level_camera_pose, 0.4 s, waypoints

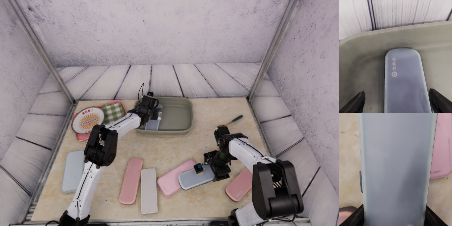R 178 824 351, -26 97 -6, -34 -3 94, 75. L -115 834 722, 9 67 74, 99 2 -13, 89. Camera 890, -1 76 65, 100 1 0
R545706338474597494466497594075 L471709431509567574599502487089

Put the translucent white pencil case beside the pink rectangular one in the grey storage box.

R536702350469595502506500600032 L461699418506567574600500492090
